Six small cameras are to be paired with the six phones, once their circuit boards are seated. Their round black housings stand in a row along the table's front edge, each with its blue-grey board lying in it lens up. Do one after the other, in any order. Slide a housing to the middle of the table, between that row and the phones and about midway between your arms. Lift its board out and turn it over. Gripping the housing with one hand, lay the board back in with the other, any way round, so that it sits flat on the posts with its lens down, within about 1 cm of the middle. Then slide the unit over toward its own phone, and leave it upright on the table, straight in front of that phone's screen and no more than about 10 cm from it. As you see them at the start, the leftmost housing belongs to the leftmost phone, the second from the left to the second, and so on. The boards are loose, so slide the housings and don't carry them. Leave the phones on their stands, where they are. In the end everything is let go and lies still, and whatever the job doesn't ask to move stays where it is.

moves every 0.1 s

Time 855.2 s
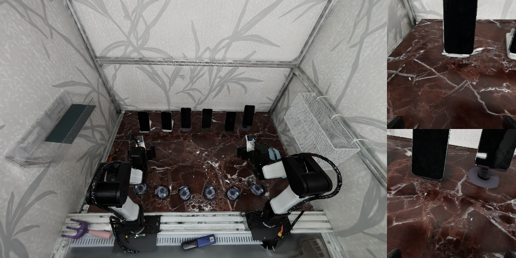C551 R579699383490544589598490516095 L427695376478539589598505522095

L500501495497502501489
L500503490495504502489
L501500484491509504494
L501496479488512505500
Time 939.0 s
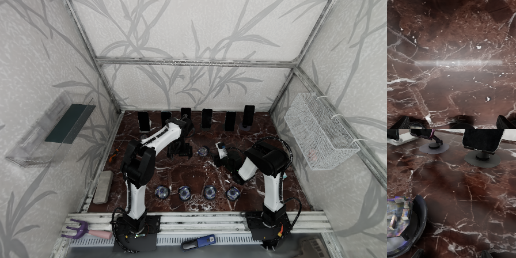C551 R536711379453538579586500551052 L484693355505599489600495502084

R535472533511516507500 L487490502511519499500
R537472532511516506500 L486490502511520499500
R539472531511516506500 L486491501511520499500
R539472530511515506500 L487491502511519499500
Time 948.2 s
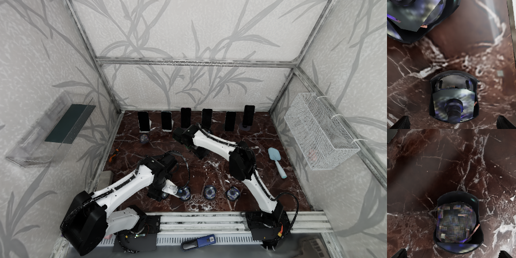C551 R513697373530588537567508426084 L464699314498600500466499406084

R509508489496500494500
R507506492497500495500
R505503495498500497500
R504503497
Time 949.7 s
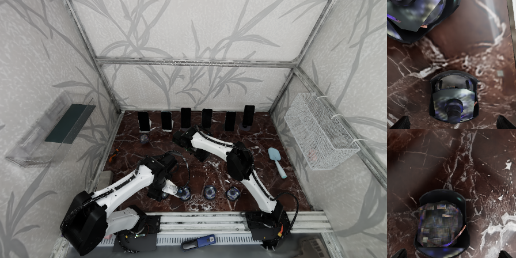C551 R515701370536587533567500426084 L464699314498600500466499406084

R491512512502499502500
R491510513503499503500
R491504512503498504500
R493500510503499504500
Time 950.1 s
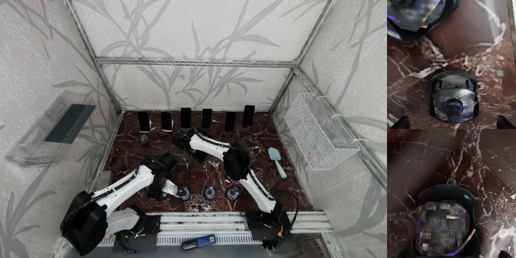C551 R513706371536587533568500427084 L464699314498600500466499406084

R496501509503499503500
R499503507
R501505506
R501504507501500501500
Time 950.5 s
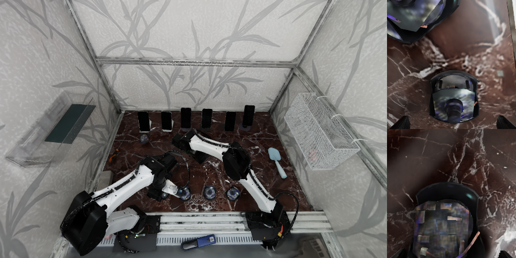C551 R513708371536588533568500427084 L464699314498600500466499406084

R501502508
R500500508
R500500507
R500499506
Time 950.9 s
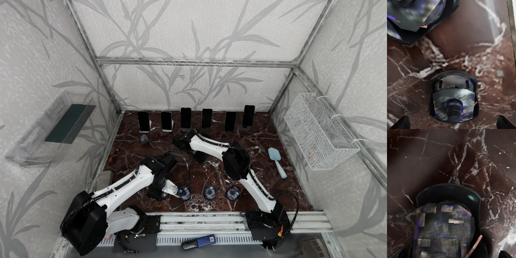C551 R513709371535588533568501427084 L464699314498600500466499406084

R500499506
R500498506
R500499506
R500498505
R500498504
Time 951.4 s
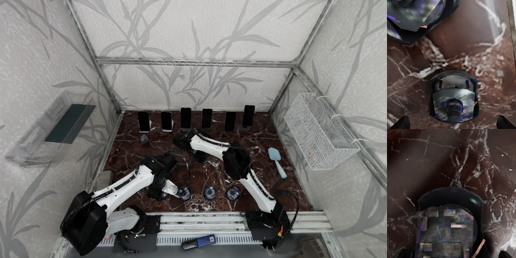C551 R514709372535588533568501427084 L464699314498600500466499406084

R499498502
R499498501
R499498501
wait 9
R500499500501500500474
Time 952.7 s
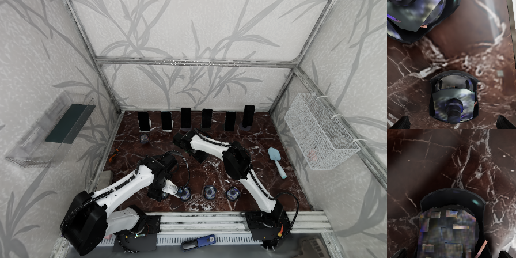C551 R514709373534588534568501427078 L464699314498600500466499406084

R500499500501500500474
R500499500500500500486
hold
hold
hold
R500499500500500500506
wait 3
R500494501501500501500
R500488502502500502500
R507485504503499502500
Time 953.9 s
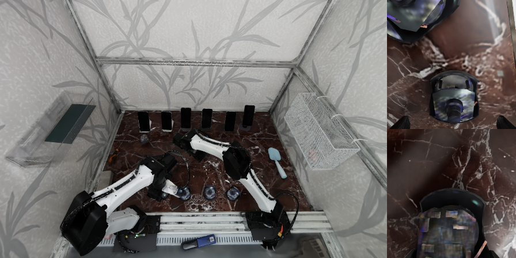C551 R514709373534588534568502427063 L464699314498600500466499406084

R515482507504498502500
R529481511504496502500
R538482517505495502500
R528483517505496502500
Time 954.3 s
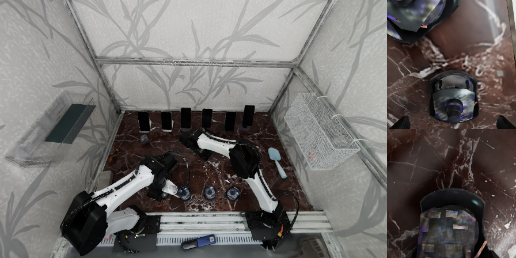C551 R524707374535587534570500428063 L464699314498600500466499406084

R526486519506495503500
R526491518505493503500
R527493512503493502500
R530491516503492503500
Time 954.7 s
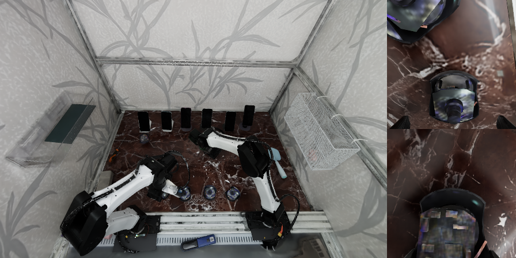C551 R534707377534587536573500431063 L464699314498600500466499406084

R532491519504492505500
R525492515503492505500
R525491517503492505500
R523492519503490505500
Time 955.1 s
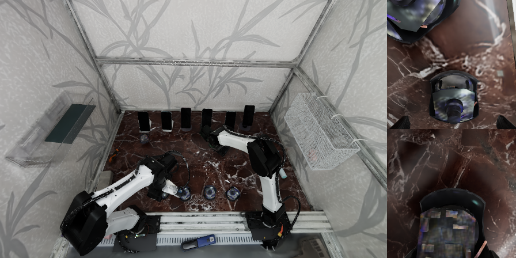C551 R545706381533587537575499434063 L464699314498600500466499406084

R520494515503491505500
R525493517503491505500
R526492520504490505500
R522492518504491505500
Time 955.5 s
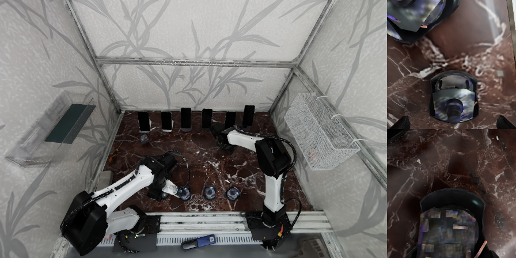C551 R557707385531587538579499439063 L464699314498600500466499406084

R524491520504490504500
R524491522505489504500
R521492520505490504500
R525491522505490504500
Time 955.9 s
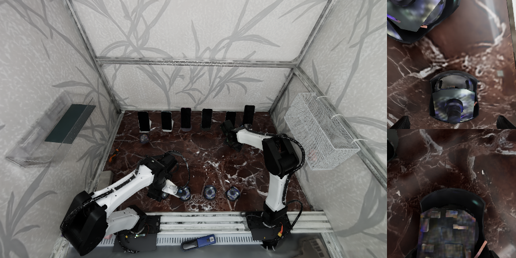C551 R568707390529587539583498444063 L464699314498600500466499406084

R525490524505489504500
R520490522505490505500
R520490525506490504500
R516491527506489504500
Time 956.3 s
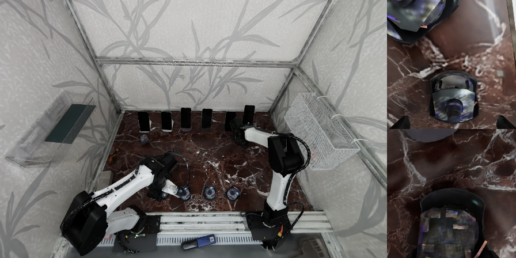C551 R578708395527587540586498448063 L464699314498600500466499406084

R514492528506489504500
R509493525506491504500
R506496522505492504500
R503498520504493504500
